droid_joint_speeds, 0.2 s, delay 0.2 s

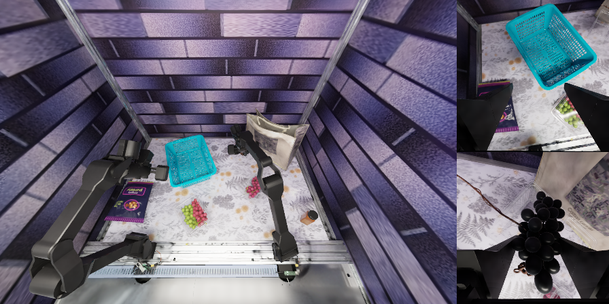R joints 21 135 125 -59 20 16, 522 -169 104, 42 -20 -89, -2 -98 21, 60. L joints -8 68 74 -64 0 0, 283 266 246, 51 -8 -86, -14 -99 0, 86. Camera -52 -69 795, 64 0 -77, 1 -100 0

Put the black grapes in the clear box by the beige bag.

[0.01, 0.01, 0.00, -0.02, 0.00, 0.00, 0.36, 0.00, 0.00, 0.00, 0.00, 0.00, 0.00, 0.00]
